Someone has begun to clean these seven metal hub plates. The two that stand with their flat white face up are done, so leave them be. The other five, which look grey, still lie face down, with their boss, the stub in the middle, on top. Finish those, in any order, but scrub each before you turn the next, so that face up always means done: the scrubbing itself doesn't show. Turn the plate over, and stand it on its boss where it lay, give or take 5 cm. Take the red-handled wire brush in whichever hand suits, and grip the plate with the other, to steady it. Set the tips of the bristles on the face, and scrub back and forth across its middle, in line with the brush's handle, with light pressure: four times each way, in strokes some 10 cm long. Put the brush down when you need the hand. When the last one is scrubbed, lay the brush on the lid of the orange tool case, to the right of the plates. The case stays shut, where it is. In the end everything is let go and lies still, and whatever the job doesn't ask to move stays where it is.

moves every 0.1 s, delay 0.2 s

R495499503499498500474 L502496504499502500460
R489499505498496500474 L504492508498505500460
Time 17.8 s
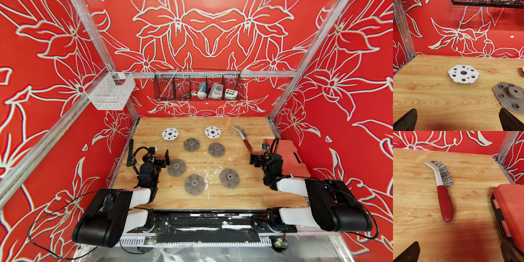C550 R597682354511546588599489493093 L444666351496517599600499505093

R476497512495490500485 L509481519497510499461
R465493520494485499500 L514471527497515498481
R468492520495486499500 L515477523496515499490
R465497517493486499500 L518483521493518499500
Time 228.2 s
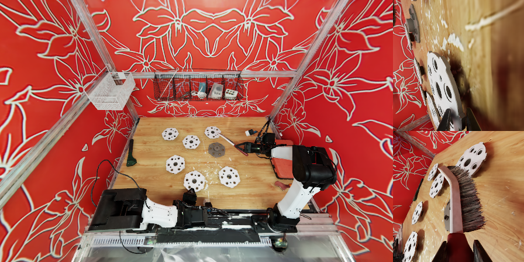C550 R563680366418540540556573540030 L492694303516555582487583446014

R465469466490490515490
R464470465489490515490
R474472475494492512490
R474472475494492512490
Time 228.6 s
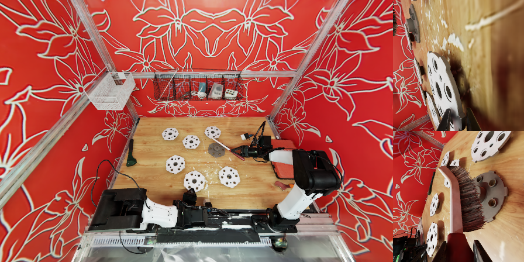C550 R553677355412537530546583532030 L492694303516555582487583446014

R473471475494492512490
R466470469492491514490
R473471477496492512490
R473470479497492512490
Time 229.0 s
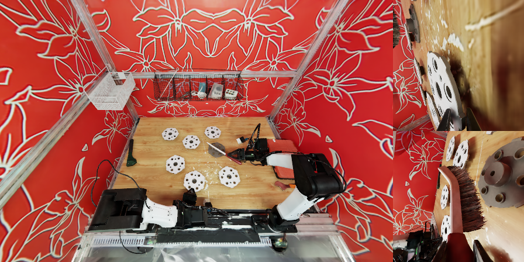C550 R545676346409535521539589522030 L492694303516555582487583446014

R472470480497492511490
R465470473495491511490
R472471478497492510490
R472471480497493509490
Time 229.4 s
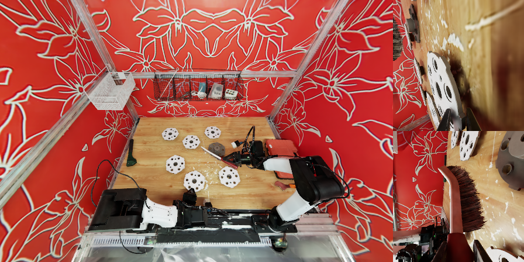C550 R537675338406531512533594513030 L492694303516555582487583446014

R470471481497493509490
R463472476495492509490
R470474481497494508490
R472474484497495507490
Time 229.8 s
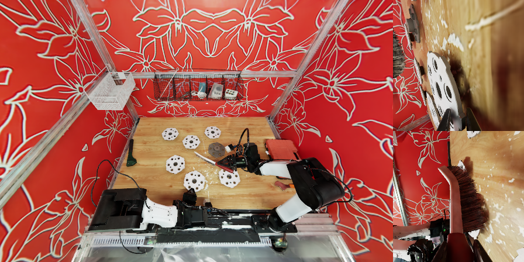C550 R528673330404528503528596504030 L492694303516555582487583446014

R470474485497496507490
R464474481496495507490
R471476484498495507490
R472479485497496507490
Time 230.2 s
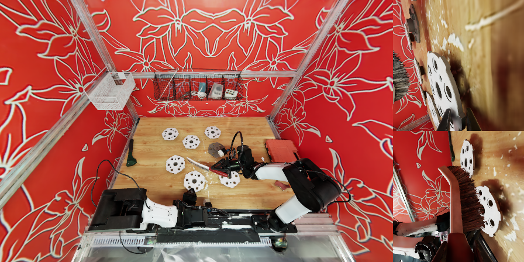C550 R518671322404526494526596495030 L492694303516555582487583446014

R472482486496497507490
R469485484495496506490
R475485487497497506490
R482489494499498506490
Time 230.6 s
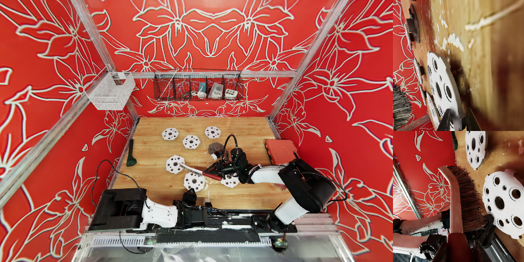C550 R509669315404523487524596488030 L492694303516555582487583446014

R486492499501499507490
R487496499502499507490
R488494498503499507490
R491491499505499507490
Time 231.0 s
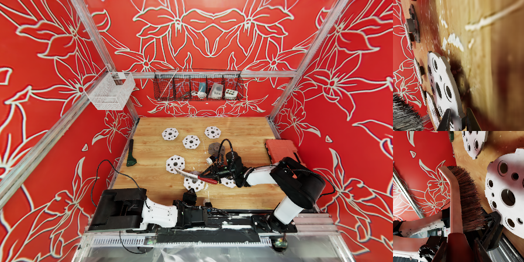C550 R504671311404522483525595481030 L492694303516555582487583446014

R494490501506499507490
R496491503507499507490
R496493502506499506490
R497494502506499506490
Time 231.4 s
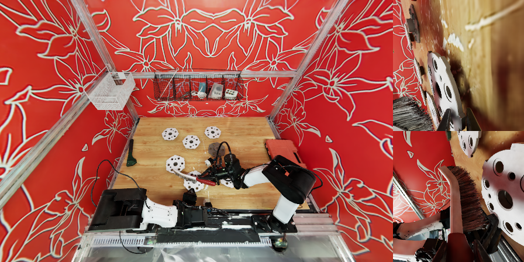C550 R502674310404521483524595479030 L492694303516555582487583446014

R497492502506499506490
R497490502506499506490
R497487502506499506490
R497486502506499506490
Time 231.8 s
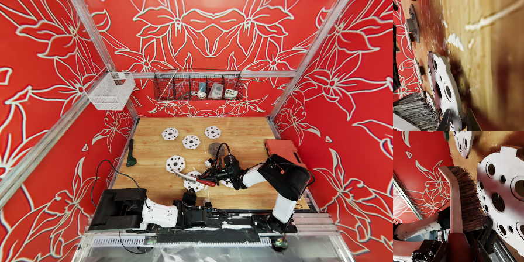C550 R502676310404521483524595479030 L492694303516555582487583446014

R497486502506499506490
R497487502506499505490
R497489501505499505490
R498491501504499503490
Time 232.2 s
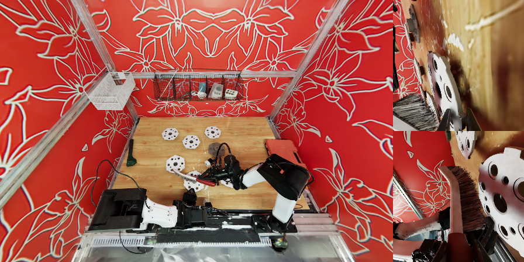C550 R502676310403519483522595481030 L492694303516555582487583446014

R498493500503499502490
R499496500
R499496500
R499496500
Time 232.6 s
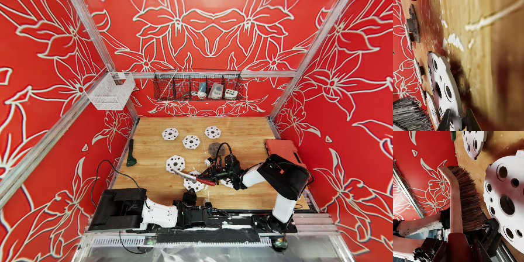C550 R502674311403517483520596483030 L492694303516555582487583446014

R499496500
R499496500
R499496500
R499497500
R499498500
hold
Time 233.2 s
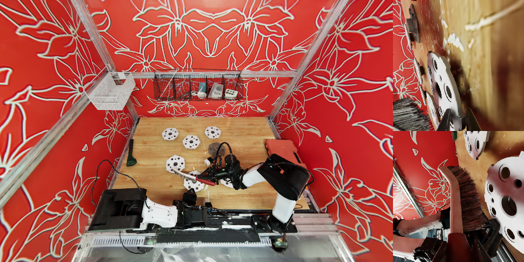C550 R502674311403517483520597485030 L492694303516555582487583446014

hold
hold
hold
hold
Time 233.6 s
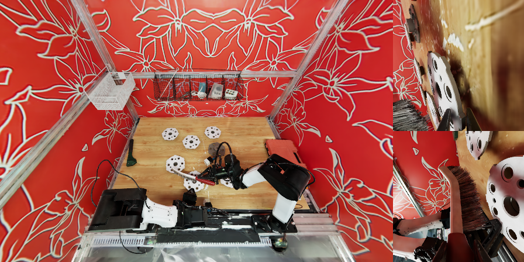C550 R501673311403517483520597485030 L492694303516555582487583446014

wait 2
R500503500
R500507501501500499490
R500513502
R500517503502499498490
R501521503501499497490
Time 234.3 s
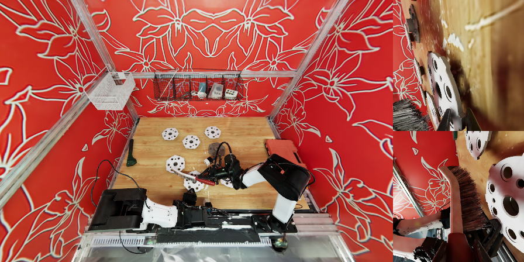C550 R501673311403517483520597485030 L492694303516555582487583446014

R501519502500500497490
R502519502500500497490
R502519502499500497490
R502521503499500496490
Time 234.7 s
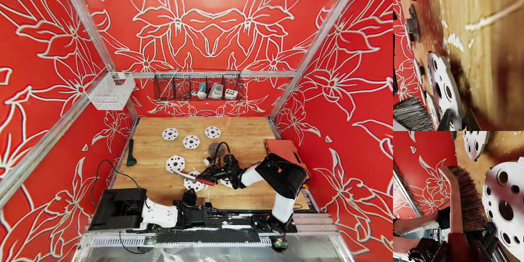C550 R501676311403518482520597488030 L492694303516555582487583446014

R503521503499500496490
R503520503499501496490
R503518502498501497490
R503516501498501497490
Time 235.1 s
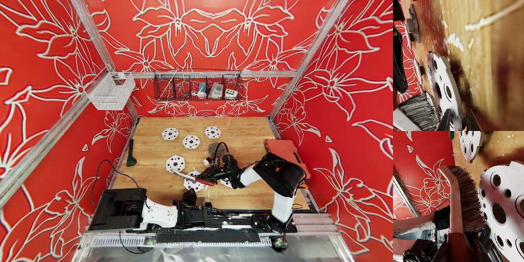C550 R501678312404520482522597490030 L492694303516555582487583446014

R503514502498501497490
R503513502498501497490
R503513502497501497490
R504513502497501497490
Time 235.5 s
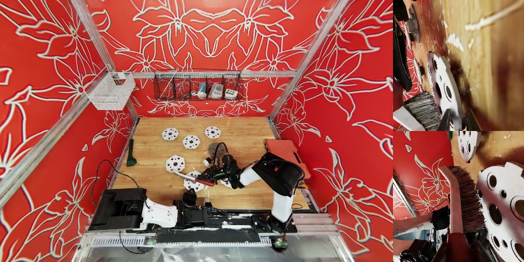C550 R501679312404520482522597491030 L492694303516555582487583446014

R503512501497501497490
R503512500497501497490
R503511500496502497490
R503510500496502497490
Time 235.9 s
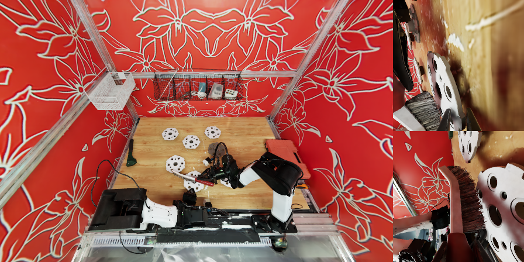C550 R501679312404520481522597492030 L492694303517555582488583446014

R503510500496502496490
R503509499495502496490
R503509499495502496490
R503509499495502496490
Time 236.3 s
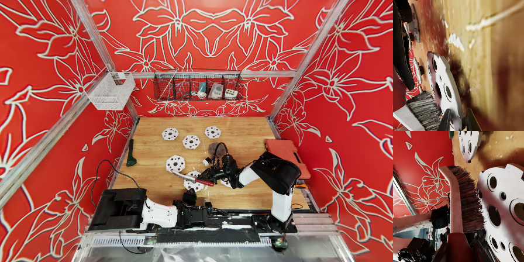C550 R501680312404519480521598493030 L492694303517555582488583446014

R503509499496502496490
R503508499496502497490
R502508499496502497490
R502507499497502497490
R513504497497501497490
R524502495497501497490
R536502490497501497490
R542502486497500498490
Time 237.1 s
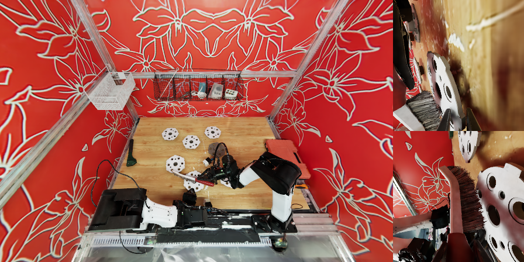C550 R502680312404520481521597492030 L492694303517556581489583446015

R542502482
R541502480
R541502478499497499490
R541502478499497500490
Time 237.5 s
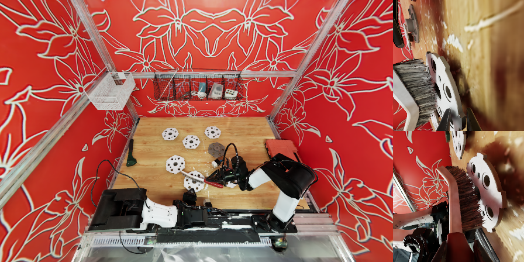C550 R514680309403521484523597490031 L492695303517556581488583445015

R522502485498497500490
R502502491499496500490
R486501498500497499490
R480501500499497499490
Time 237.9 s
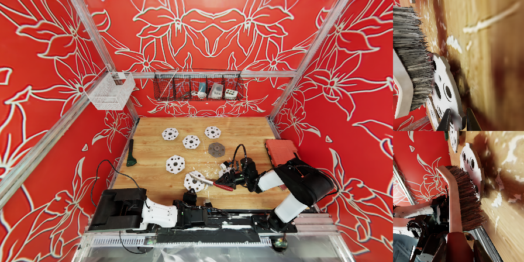C550 R525680306403520485522597489030 L493695303517556581487583445015

R476501503
R476501506
R475500509
R475501510
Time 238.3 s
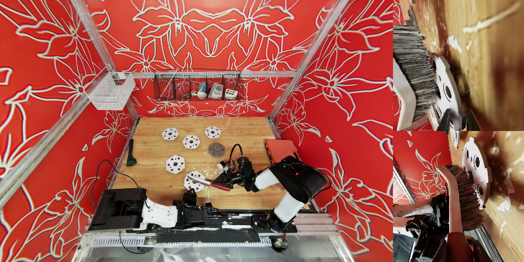C550 R521680306404520480522597490030 L493695303517556581487583445015

R475500512501503499490
R475500512501503499490
R475500513501503499490
R474500513501504498490
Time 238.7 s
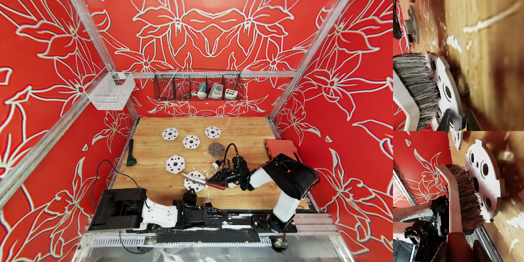C550 R514680308404520479522597489030 L493695303517556581487583445015

R474500513501504498490
R474500513501504499490
R474501513501504499490
R474501513501503499490
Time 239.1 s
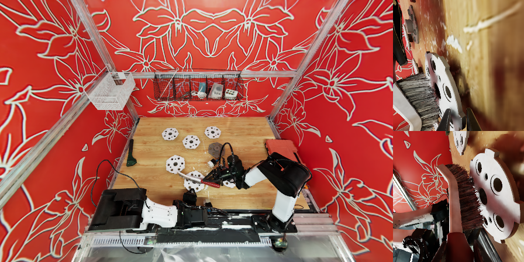C550 R508680310404520479523597489030 L493695303517556581488583445015

R494501505501503499490
R514500498501503499490
R531501491501503499490
R539501486
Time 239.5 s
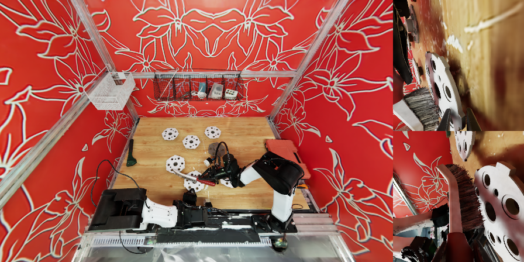C550 R503680312404520479523597490030 L493695303517556581488583445015

R541501485
R541501482
R541502480
R541502479498497499490
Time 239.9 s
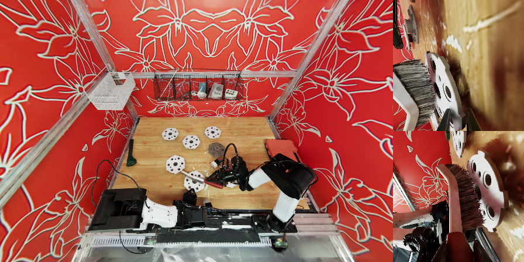C550 R514680309404521484522597490031 L493695303517556581487583445015

R521502485498497499490
R502502490498497499490
R487502497499497500490
R480501500
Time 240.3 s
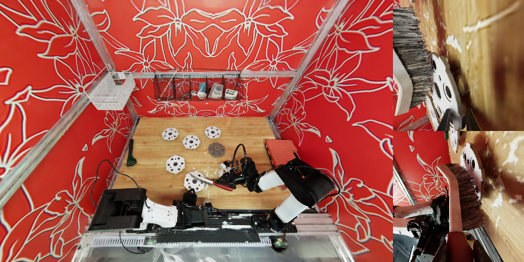C550 R525680306403521485523597490030 L493695303517556581487583445014

R476501502
R475500505
R475500508
R475500511
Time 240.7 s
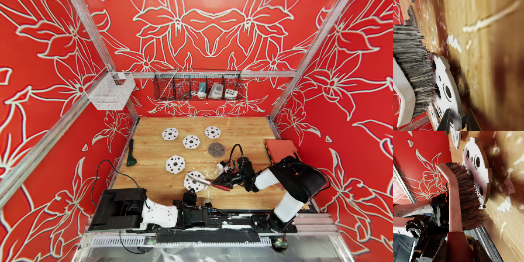C550 R521680306404519480522597490030 L493695303517556581486583445014

R475500512501503498490
R475500513501503498490
R475500513501503498490
R474501514501504499490
